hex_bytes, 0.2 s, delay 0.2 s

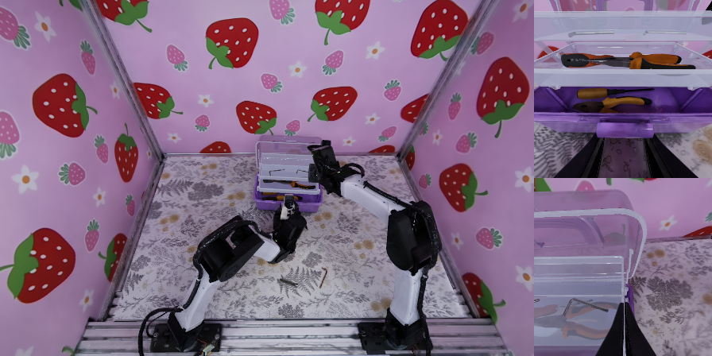R 195 725 636, 4 65 76, 100 2 -7, 3. L 74 830 534, 6 30 95, 100 0 -7, 45. Camera 880, 0 77 64, 100 1 0

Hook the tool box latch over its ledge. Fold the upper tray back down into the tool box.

7B78007EF800800800FFF7E57F77FD8047E7804A68
